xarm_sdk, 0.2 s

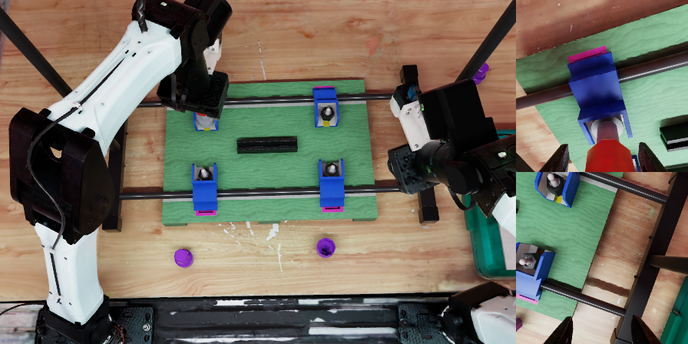R 248 -215 133, 36 13 -92, 34 -94 0, 50. L 366 125 90, -2 1 -100, -27 -96 0, 54. Camera -7 3 846, 32 3 -95, -1 -100 -3
right.set_servo_cartesian([248.4, -214.6, 133.4, 179.9, -22.8, 20.1])
right.set_gripper_position(448)
left.set_servo_cartesian([366.1, 125.2, 90.3, -180.0, 1.0, -15.4])
left.set_gripper_position(489)

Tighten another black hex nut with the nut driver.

right.set_servo_cartesian([248.2, -214.6, 133.2, 179.9, -22.7, 20.1])
left.set_servo_cartesian([364.0, 121.5, 94.3, -179.9, 0.7, 19.7])
left.set_gripper_position(499)
